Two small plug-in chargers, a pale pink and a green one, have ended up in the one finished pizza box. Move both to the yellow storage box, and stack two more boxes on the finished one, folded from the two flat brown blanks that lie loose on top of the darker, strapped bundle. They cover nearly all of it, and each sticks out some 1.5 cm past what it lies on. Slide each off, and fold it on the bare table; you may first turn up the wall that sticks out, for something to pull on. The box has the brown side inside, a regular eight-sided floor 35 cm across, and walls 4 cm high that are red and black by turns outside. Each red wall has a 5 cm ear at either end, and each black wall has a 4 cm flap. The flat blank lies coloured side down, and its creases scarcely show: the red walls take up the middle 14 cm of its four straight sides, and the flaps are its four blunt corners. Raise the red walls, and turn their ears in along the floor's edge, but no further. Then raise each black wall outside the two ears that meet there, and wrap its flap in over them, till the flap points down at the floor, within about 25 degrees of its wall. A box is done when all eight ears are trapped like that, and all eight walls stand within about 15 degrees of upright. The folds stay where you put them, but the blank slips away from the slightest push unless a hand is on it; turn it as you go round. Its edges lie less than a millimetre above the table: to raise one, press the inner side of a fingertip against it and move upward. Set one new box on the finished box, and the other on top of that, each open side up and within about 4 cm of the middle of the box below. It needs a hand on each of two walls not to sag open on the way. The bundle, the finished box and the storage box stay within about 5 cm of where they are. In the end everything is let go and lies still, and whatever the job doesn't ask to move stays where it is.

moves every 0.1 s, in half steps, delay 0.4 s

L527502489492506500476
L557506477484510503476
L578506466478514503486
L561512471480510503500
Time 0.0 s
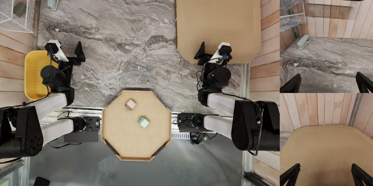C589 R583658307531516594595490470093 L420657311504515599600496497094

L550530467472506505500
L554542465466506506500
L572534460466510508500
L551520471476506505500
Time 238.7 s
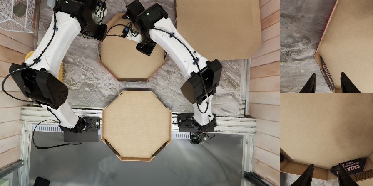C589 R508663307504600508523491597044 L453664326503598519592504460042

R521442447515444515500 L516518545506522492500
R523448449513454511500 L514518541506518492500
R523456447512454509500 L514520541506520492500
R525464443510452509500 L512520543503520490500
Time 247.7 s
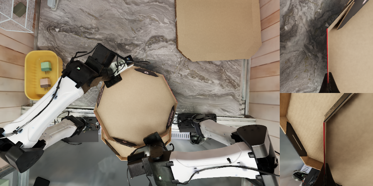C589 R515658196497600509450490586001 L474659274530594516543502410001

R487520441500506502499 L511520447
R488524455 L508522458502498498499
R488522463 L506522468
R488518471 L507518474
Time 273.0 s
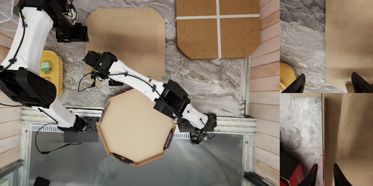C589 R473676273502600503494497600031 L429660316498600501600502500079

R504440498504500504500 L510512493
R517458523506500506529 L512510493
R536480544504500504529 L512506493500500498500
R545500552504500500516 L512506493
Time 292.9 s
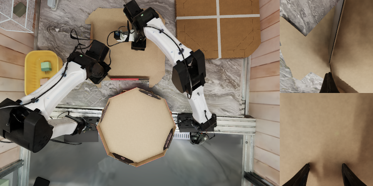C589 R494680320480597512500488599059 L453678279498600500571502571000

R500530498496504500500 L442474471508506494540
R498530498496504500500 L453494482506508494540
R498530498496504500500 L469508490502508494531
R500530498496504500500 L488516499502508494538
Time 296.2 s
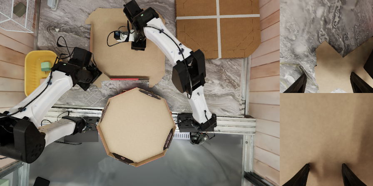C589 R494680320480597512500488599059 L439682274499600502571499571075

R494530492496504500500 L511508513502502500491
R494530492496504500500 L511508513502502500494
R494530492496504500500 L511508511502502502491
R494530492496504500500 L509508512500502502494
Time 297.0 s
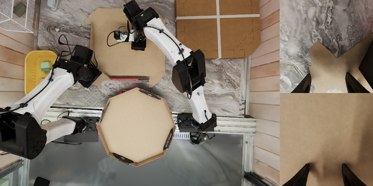C589 R494680320480597512500488599059 L440682275499600501571500571057

R494530492496504500500 L506504508485502517500
R494530492496504500500 L506502508479504523500
R494530492496504500500 L506502506475502527500
R494530492496504500500 L506500506474502531500
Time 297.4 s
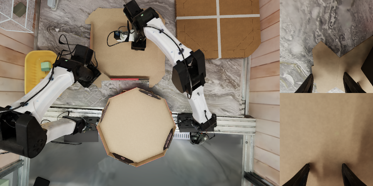C589 R494680320480597512500488599059 L440682275497600497570504571050

R494530492496504500500 L506506506491502514500
R494530492496504500500 L506512508510502495500
R494530492496504500500 L504518506527502477517
R494530492496504500500 L504522506536502468517
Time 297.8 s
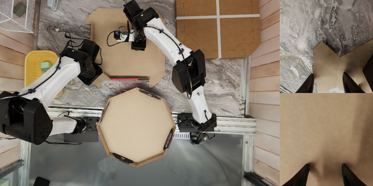C589 R494680320480597512500488599059 L440681275483597483569524568049

R494530492496504500500 L510520509534504466510
R494530492496504500500 L519516517530504468500
R494530492496504500500 L523510523519506479485
R494530492496504500500 L527506527511506485485
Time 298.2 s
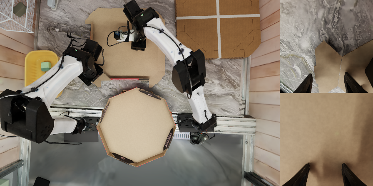C589 R494680320480597512500488599059 L439681273486599490569517570064

R494530492496504500500 L527492527509506488489
R494530492496504500500 L523478523509506488500
R494530492 L525462527517504481500
R494530492 L530448531525504475500
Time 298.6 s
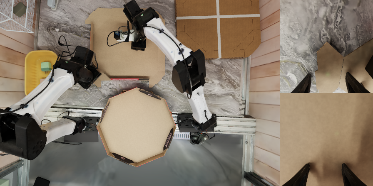C589 R494680320480597512501488599059 L440682274497600500570502571051

R494530492 L534440534529504471495
R494530492 L536444536531506470495
R494530492 L531468528519506481489
R494530492 L525486521509506490491
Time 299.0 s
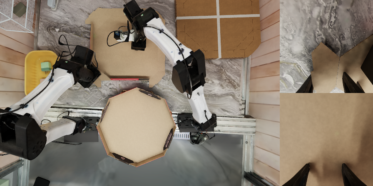C589 R494680320480597512501488599059 L440680275500600503570498571049

R494530492 L516500509494506504485
R494530492 L510510505483504515489
R494530492 L502514500479504519482
R494530492 L494516494481502521487
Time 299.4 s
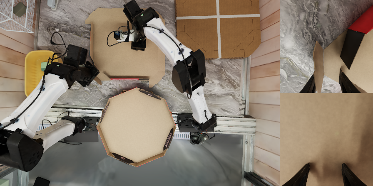C589 R494680320480597512501488599059 L443675278509599512569485570037

R494530492 L489508489489502515485
R494530492 L494498492497502510491
R494530492 L498490498500502504490
R494530492 L502490500
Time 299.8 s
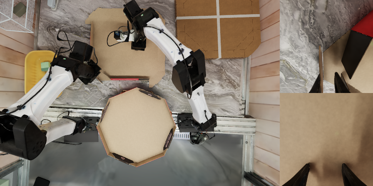C589 R494680320480597512501488599059 L443679278502600502571498571015

R494530492 L502490500
R494530492 L502490500
R494530492 L502490498
R494530492 L504474500491500514499
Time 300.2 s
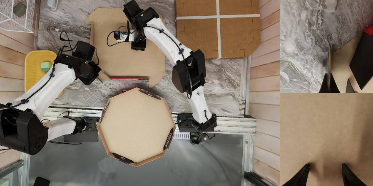C589 R494680320480597512501488599059 L442680278499600499571502570001

R494530492 L504458502479500525499
R494530494 L508450510470500534500
R494530494 L513456513466498536499
R496530494 L511470513466498536499
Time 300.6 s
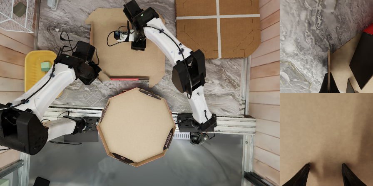C589 R494680320480597512501488599059 L442679277497600498572503570001

R494530494 L508482510468498534499
R494530494 L498492500477500525527
R496530494 L490496493485500517527
R496530494 L487496489492500508520
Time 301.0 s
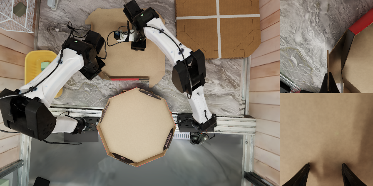C589 R494680319480597512501488599059 L447672281481597483570525567001

R494530494 L491496488492500506500
R494530494 L494498492494500504500
R496530494 L496498494
R494530494 L498502496507502490519
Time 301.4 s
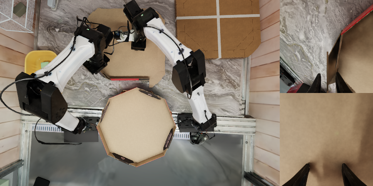C589 R494680319480597512501488599059 L447671283473593475566537565026

R494530494 L500506498519502479519
R494530494 L502514500530502468528
R494530494 L513514511542502458519
R494530494 L517540525544500456511
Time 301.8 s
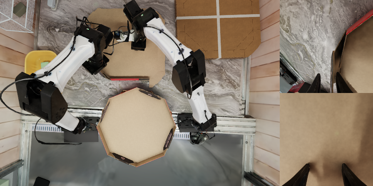C589 R494680319480597512501488599059 L447671282472593475565538565035

R496530494 L522564533542502456500
R494530494 L526556535532504466500
R496530494 L530536543525504475500
R496530494 L532516538517504481500
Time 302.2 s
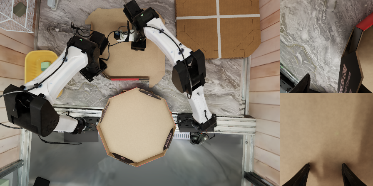C589 R494680319480597512501488599059 L444674278483597486569522569063

R496530494 L536498540513504483500
R496530494 L538488538509504488500
R496530494 L536484536507502490500
R496530494 L534482530505502490493
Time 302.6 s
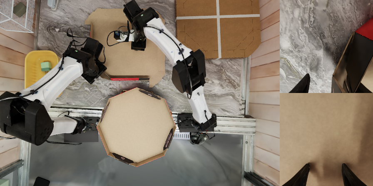C589 R494680319480597512501488599059 L445681280492600496570508571063

R496530494 L529484519502502492492
R496530494 L525488513500502492495
R496530494 L527488513500502492500
R496530494 L525488511500502492500
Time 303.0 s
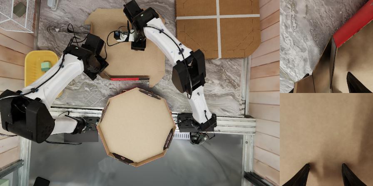C589 R494680319480597512501488599059 L449679285494600500571504571061

R496530494 L527490515502502492500
R496530494 L529494517502502492500
R496530494 L527498517502500492500
R496530494 L525500513502500492500
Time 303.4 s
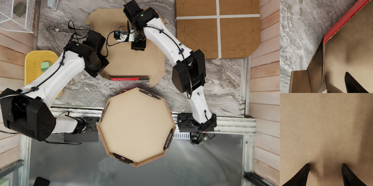C589 R494680319480597512501488599059 L450677287494600499571505570056

R496530494 L521500511504500492500
R496530494 L518500509504502492500
R496530494 L518500509504502492500
R496530494 L518500509504502492500
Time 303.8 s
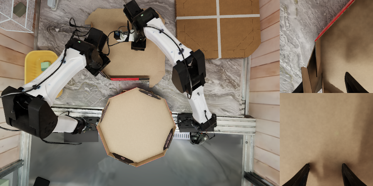C589 R494680319480597512501488599059 L451676288494600498571506570056

R496530494 L518500509504502492500
R496530494 L516500509504502492500
R496530494 L515500511504502492500
R496530494 L510500509504500494500
R496530494 L506500508
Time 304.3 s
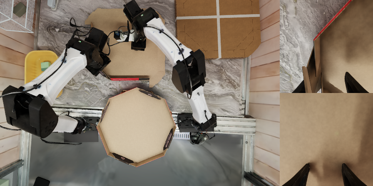C589 R494680319480597512501488599059 L452676288494600498571506570056

R496530494 L502500504
R496530494
R496530494
R496530494
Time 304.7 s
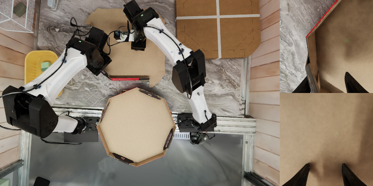C589 R494680319480597512501488599059 L454676289497600499571503570056

R496530494 L496500498
R496530494
R496530494 L496500498
R496530494
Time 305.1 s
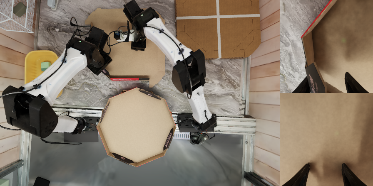C589 R494680319480597512501488599059 L454676289498600500571501570056

R496530494
R496530494
R496530494 L496476496500500502495
R496530494 L498450494500500502495
R496530494 L498426492
R496530494 L498408492502498502500
R496530494 L495412488
R494530494 L491426482
R496530494 L468448458
R496530494 L447462439
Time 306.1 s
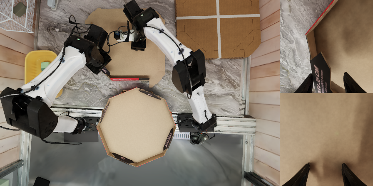C589 R494680319480597512501488599059 L454669290498600500571501570052

R496530494 L434468427
R496530494 L453504450
R496530494 L479542483
R494530494 L504576508
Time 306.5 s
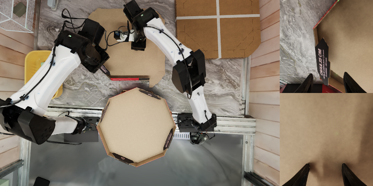C589 R494680319480597512501488599059 L453661287499600501571500570052

R496530494 L513584521
R496530494 L513576525
R496530494 L515558523
R494530494 L511546517506500500493
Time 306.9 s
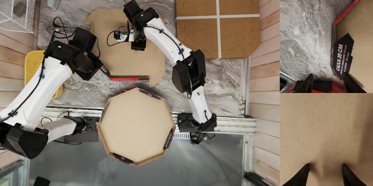C589 R494680319480597512501488599059 L448664281498600499570502571052

R496530494 L507542512504500500493
R496530494 L502538504502500502495
R496530494 L502530500
R496530494 L502526502500498502488
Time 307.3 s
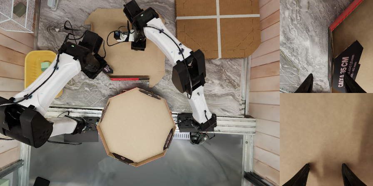C589 R494680319480597512501488599059 L450674285498600499571502570049

R496530494 L502522502498498502489
R496530494 L500518498498498502493
R496530494 L498514494496500502492
R496530494 L498508494498500502492
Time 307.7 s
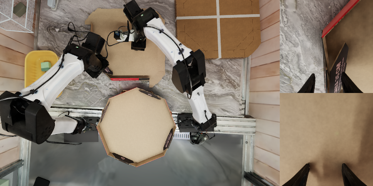C589 R494680319480597512501488599059 L451678286498600501571500570040

R496530494 L495506490498500502488
R496530494 L493504488496500502492
R496530494 L491498484496500502488
R496530494 L493492486498500502491
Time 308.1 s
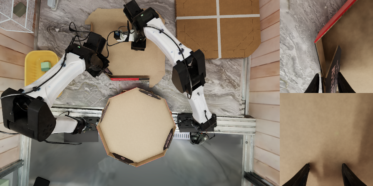C589 R494680319480597512501488599059 L452679287499600501571500571028

R496530494 L493492488498500500482
R496530494 L498494492500500500486
R496530492 L502498496500498498494
R496530492 L502496498502498496495
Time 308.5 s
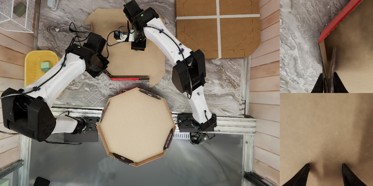C589 R494680319480597512501488599059 L451679286497600500571502571014

R496530492 L502496498502498496495
R496530492 L504496498
R496530492 L502496498
R496530492 L502496498
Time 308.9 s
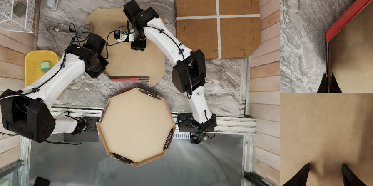C589 R494680320480597512501488599059 L450679285496600499571503570005

R496530492 L502498500
R496530492
R496530492
R496530492
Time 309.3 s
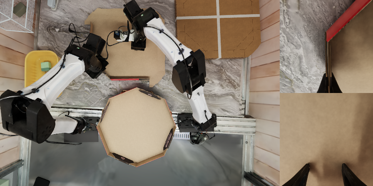C589 R494680320480597512501488599059 L450679285496600500571503570005

R496530492
R496530492
R496530492
R496530492
R496530492
R496530492
R496530492 L502498500500498498525
R496530492 L502498500500498498525
R496530492 L502498500500500500520
R496530492 L494500502500504504500
R496530494 L492502502500504506500
R496530492 L492502502500504506500
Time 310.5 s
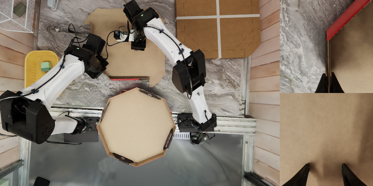C589 R494680320480597512501488599059 L451679284499600500570501572028

R496530492 L492502502500504506500
R496496492496518496500 L492472502500504506500
R498460494494534494500 L492444502500504506500
R498426494494548492500 L496418502
R496392496496554494500 L496404498
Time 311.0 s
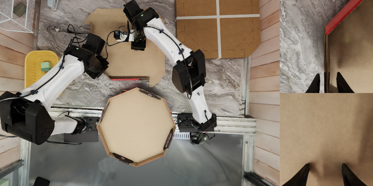C589 R494680320480597512501488599059 L451678284500600500569500572029

R504372496500556500500 L503434518498502502530
R512370493504556504500 L512470537494502504530
R519402487502548502500 L514500539492502504517
R535416488500546500520 L519520549490500505500
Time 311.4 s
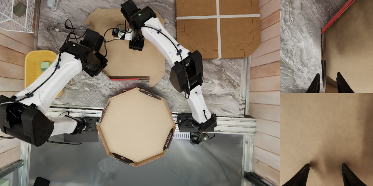C589 R491676320485598513516489598059 L452669287499600502570499571029

R548418492500548500520 L521520555490500505500
R548424496502542500511 L519512553494500504500
R556432493498544498500 L523512559
R564440499498548498500 L521516559494500504500
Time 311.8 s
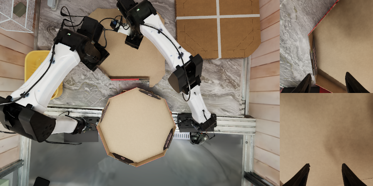C589 R492669319490599514537490592068 L454664294499600502571499571058

R562444501498542498500 L519516551494500502500
R560442501502540500500 L509548526494500504500
R552438501506538502500 L498576498492502504500
R552438499506540504500 L496598494494500504500
